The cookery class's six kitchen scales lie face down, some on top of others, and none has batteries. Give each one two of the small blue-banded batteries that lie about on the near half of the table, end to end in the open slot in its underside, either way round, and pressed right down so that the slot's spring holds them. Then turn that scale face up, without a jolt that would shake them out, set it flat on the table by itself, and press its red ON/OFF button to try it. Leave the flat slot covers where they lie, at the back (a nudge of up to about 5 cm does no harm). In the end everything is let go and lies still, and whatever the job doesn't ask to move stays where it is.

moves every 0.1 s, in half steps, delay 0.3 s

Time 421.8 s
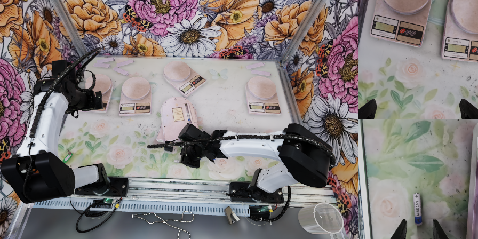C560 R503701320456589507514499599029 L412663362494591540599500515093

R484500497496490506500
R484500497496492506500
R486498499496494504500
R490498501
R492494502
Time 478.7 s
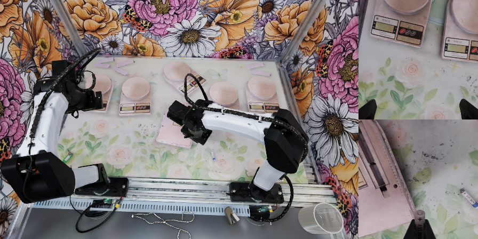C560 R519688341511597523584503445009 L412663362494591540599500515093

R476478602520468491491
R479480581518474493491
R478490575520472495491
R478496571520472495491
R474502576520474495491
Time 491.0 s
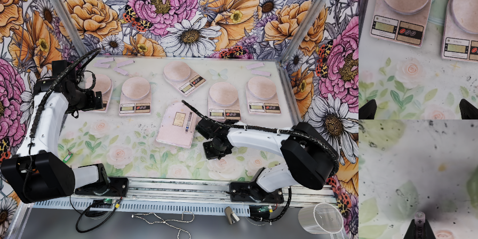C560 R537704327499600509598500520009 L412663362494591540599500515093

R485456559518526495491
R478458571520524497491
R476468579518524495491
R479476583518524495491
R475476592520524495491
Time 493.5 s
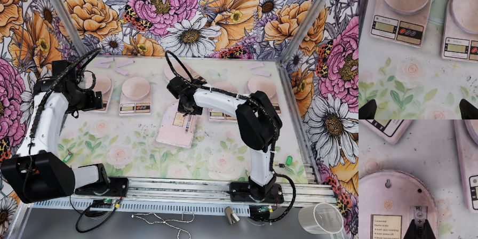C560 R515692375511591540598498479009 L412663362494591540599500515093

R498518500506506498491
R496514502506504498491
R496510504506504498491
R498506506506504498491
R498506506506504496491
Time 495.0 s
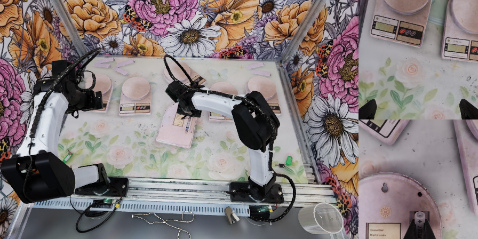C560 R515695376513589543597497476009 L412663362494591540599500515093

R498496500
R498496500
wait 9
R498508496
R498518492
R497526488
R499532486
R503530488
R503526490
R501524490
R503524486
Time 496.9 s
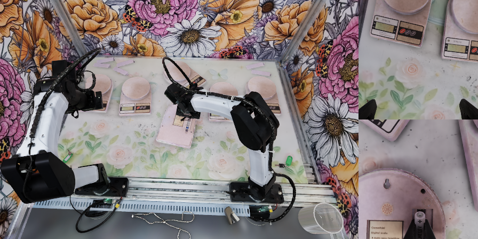C560 R514697375512589543597498477009 L412663362494591540599500515093

R503522482
R505518482
R505514484
R505514484
R503514482
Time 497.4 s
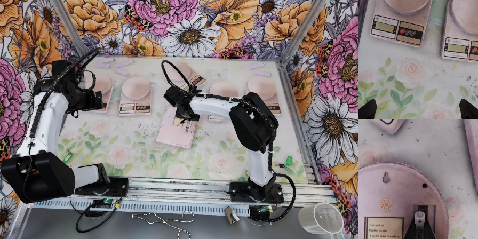C560 R513699373512589544597498477009 L412663362494591540599500515093

R505514482
R505514482
R505514482
R505514482
R503514482
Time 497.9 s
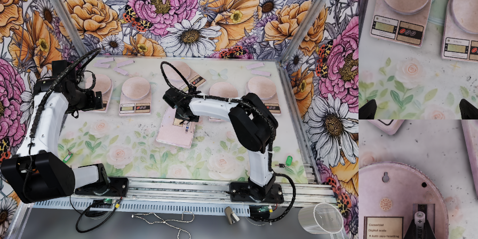C560 R513699373513588545597498476009 L412663362494591540599500515093

R503514484494500500491
R500506492
hold
hold
R500500500498500502514
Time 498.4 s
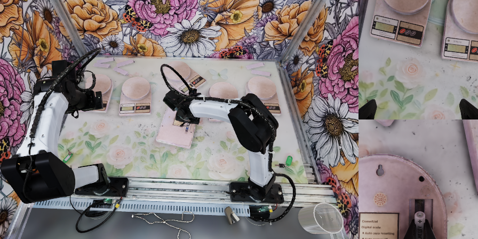C560 R513700371514589544597497476009 L412663362494591540599500515093

R500498498498500502507
R500480502490500505505
R500464506484500505500
R501450512470500508500
R503442520462500508500
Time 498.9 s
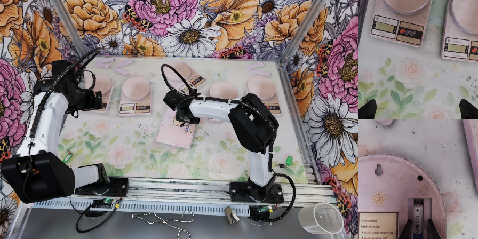C560 R513700370513589543597497476017 L412663362494591540599500515093

R511464517454500507500
R516498505444496503500
R520532491442494499500
R517540485448492499500
R515534485458492498500
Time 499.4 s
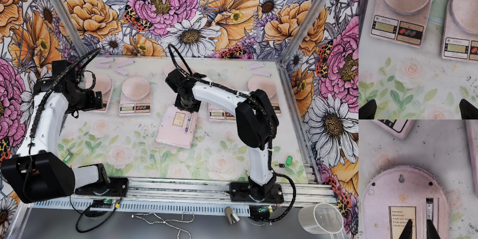C560 R511688375503596528596505473017 L412663362494591540599500515093

R509528487474492497500
R508524494486494497500
R508526496492494496500
R508530502494496496500
R510530501496496494500
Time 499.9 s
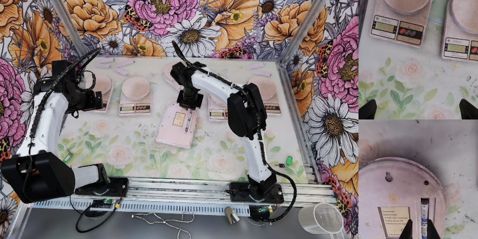C560 R512693374500600503596501473017 L412663362494591540599500515093

R508528506498496494500
R508524508498496494500
R508522508498496494500
R508522508498496494500
R508522508498498494500
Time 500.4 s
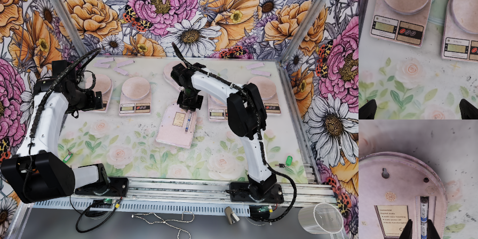C560 R512694373500600501597501474017 L412663362494591540599500515093

R508518508
R506508508
R505498510
R502494508
R500494506
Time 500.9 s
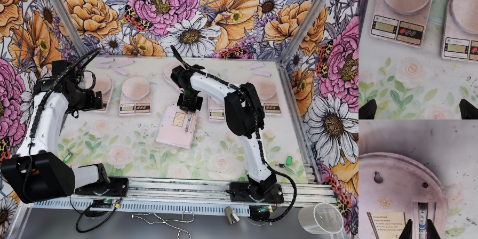C560 R513697373501600499597498475017 L412663362494591540599500515093

R500494506
R500496504
hold
hold
hold
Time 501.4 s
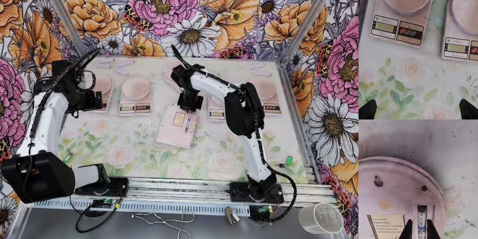C560 R513697374502600500597498475017 L412663362494591540599500515093

hold
R500508498500498500490
R500514498500498500490
R502522498
R504528496
R509540487494500496500
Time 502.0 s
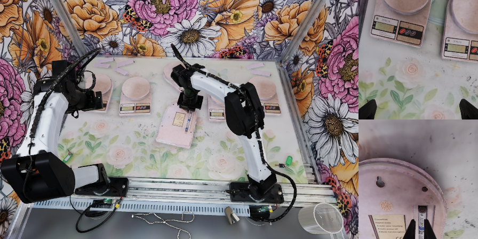C560 R513697375501600501597499475004 L412663362494591540599500515093

R511546483492500494500
R509540485492500494500
R511540481490500495500
R513544475486500493500
R514548471486498493500
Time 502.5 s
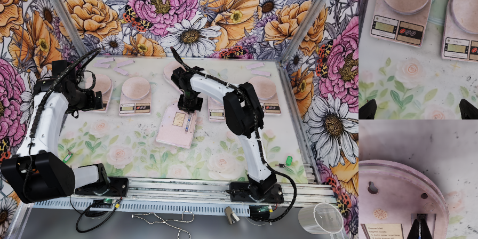C560 R513701374502600500597498476004 L412663362494591540599500515093

R516552467483498491500
R516552467483498491500
R518558463481498491500
R520562459479498489500
R520566457477498489500
R521570453475498487500
R521570453475498487500
R521570453475498487500
R521570455475498489500
R521570455475498489500
R521570455475498489500
R521570453475498487500
R521570453475498487500
R521570453475498489500
R514544469486500493500 L504498500502508506500
R507518484494500498500 L510498497507518512500
R502492496500500502500 L512496497509524516500
R502492496 L510496497507520516500
R500470496 L522498495509526522500
R500448496 L536504492511532525500
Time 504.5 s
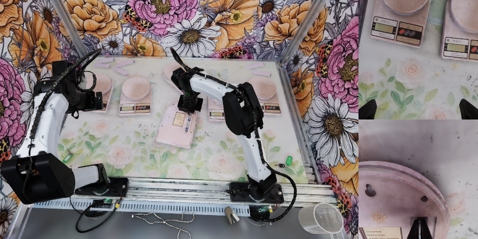C560 R513701374502600500597498476004 L413663362494591541599501512093

R498432496 L557512481514540529500
R502428494 L565512480516540531500
R505446488 L541508490513526525500
R523450483504500498515 L538510492513522525500
R541452478510500497515 L544514492516522527500
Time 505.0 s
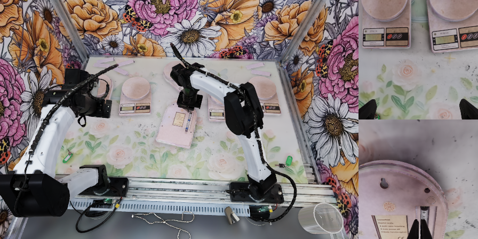C560 R512694376501600501597499476004 L424665358494587549598514487093

R537454482510500497508 L536512492513518521500
R549442485514500501515 L532508494513514519500
R559442487516500501515 L522504499515510517500
R579444478516500499508 L536510494515516519500
R561450487516498501500 L528508496513510515500
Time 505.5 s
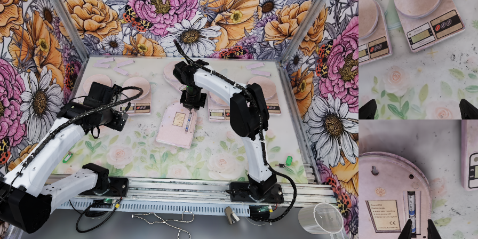C560 R517688373504600503597497475025 L434668354493584554591528469093

R557450489516498501514 L524506499513508515500
R561456487516496501514 L528506498515510515500
R575458480516496499507 L538512494515516517500
R561460485514498499500 L528512496511510515500
R559456487516496501515 L526510499513508515500
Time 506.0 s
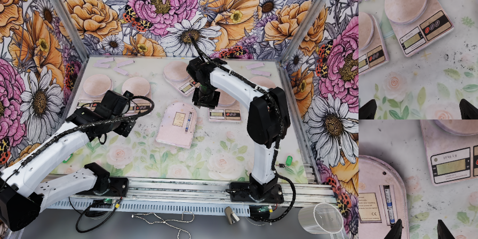C560 R531681369506600508597497474046 L443670352493580560583538458093

R561460485516496499515 L530510496513510515500
R575462476516496499508 L540514492515516517500
R561464483514496499500 L528510496513510513500
R561462485516496499514 L526510499515510513500
R563466482514494499514 L530510498515512515500
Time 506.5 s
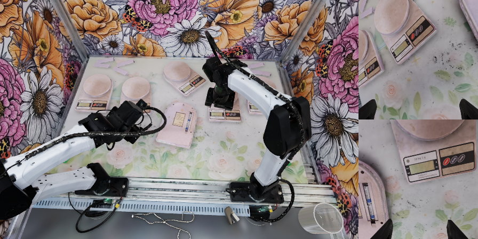C560 R543676366507599513596497474060 L451673349495577564573547450093

R575466476514494497508 L540516494515516517500
R561468483514496499500 L532512496513512513500
R559468481514494499515 L530510498515512513500
R563472478514494497514 L534508496515512513500
R573470474514494497507 L542514492515518517500
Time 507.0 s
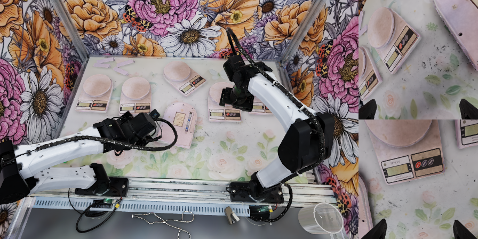C560 R558670363508598520596498472074 L460677346497574568560555442093

R557472481514494499500 L530512496513514515500
R553472483514492499505 L530510498515514513500
R557476481512490499505 L534510496515516515500
R567476476514490499500 L544516492515522519500
R549478481512492501500 L532512494513516515500
